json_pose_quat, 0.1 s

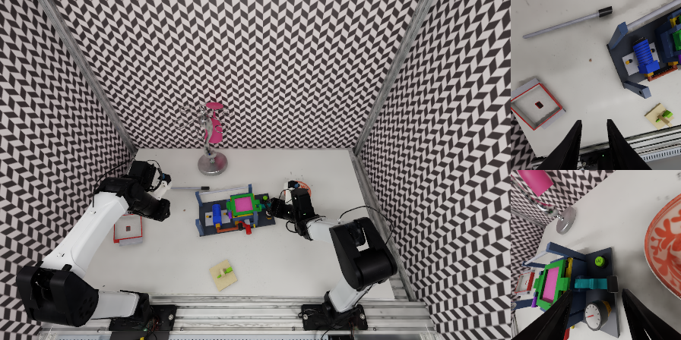R 378 -128 62, 63 54 -56, 13 -79 -60, 69. L 286 264 167, 25 -6 -97, -26 -97 0, 34. Camera -107 -60 880, 63 0 -77, 0 -100 -1
{"right": {"position": [0.378, -0.128, 0.062], "rotation": [0.324, -0.883, 0.049, -0.337], "gripper": 0.069}, "left": {"position": [0.286, 0.264, 0.167], "rotation": [0.016, 0.983, -0.129, 0.127], "gripper": 0.034}}

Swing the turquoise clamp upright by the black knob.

{"right": {"position": [0.386, -0.122, 0.052], "rotation": [0.323, -0.882, 0.053, -0.338], "gripper": 0.070}, "left": {"rotation": [0.016, 0.983, -0.129, 0.128]}}
